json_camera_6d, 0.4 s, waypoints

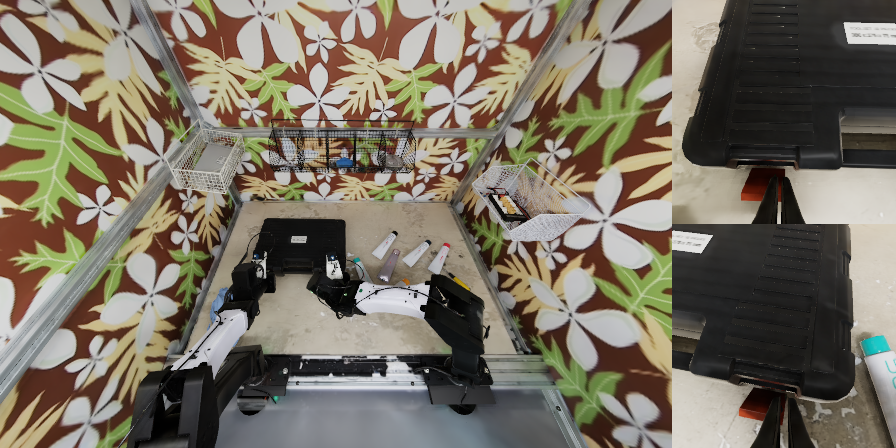R -12 189 772, -12 -18 98, 99 -14 10, 4. L -257 186 774, -1 -18 98, 100 -1 0, 4. Camera 797, 0 -63 -78
{"right": {"position": [-0.012, 0.189, 0.772], "rotation": [-0.118, -0.973, -0.196, 0.985, -0.140, 0.099], "gripper": 0.004}, "left": {"position": [-0.257, 0.186, 0.774], "rotation": [-0.006, -0.984, -0.180, 1.000, -0.007, 0.005], "gripper": 0.004}}

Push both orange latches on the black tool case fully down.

{"right": {"position": [-0.013, 0.188, 0.771], "rotation": [-0.119, -0.973, -0.196, 0.985, -0.141, 0.101], "gripper": 0.003}, "left": {"position": [-0.254, 0.187, 0.775], "rotation": [0.012, -0.984, -0.179, 1.000, 0.013, -0.003], "gripper": 0.004}}
